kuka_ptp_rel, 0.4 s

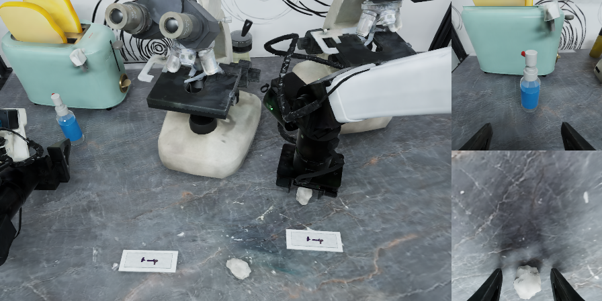R joints 28 110 68 -45 5 47, 313 -147 14, 12 -5 -99, -31 -95 0, 55. L joints 8 105 18 74 12 3, 393 327 76, 97 -7 -23, -7 -100 1, 72. Camera -59 3 553, 66 -1 -75, -4 -100 -2

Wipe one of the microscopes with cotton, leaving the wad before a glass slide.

R: PTP_REL {A1 0.10, A2 -0.08, A3 -0.01, A4 -0.09, A5 -0.06, A6 -0.02}
R: GRIP(32.8)
